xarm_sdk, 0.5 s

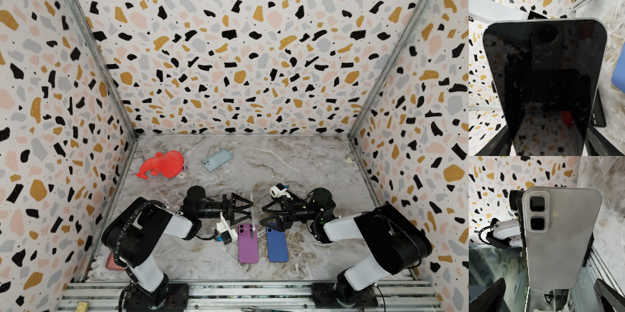R 203 -47 177, -10 100 -1, -3 -1 -100, 93. L 230 6 167, 1 -100 -4, -5 4 -100, 71. Camera -136 61 893, 64 -1 -77, -1 -100 1
right.set_servo_cartesian([202.8, -46.8, 176.8, -90.5, 1.6, 5.7])
right.set_gripper_position(845)
left.set_servo_cartesian([229.8, 6.3, 166.6, -92.0, -2.6, -179.6])
left.set_gripper_position(645)

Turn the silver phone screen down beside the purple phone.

right.set_servo_cartesian([200.2, -48.4, 177.6, -90.0, 0.4, 5.9])
right.set_gripper_position(850)
left.set_servo_cartesian([232.1, 7.0, 180.2, -90.0, 0.2, -180.1])
left.set_gripper_position(554)
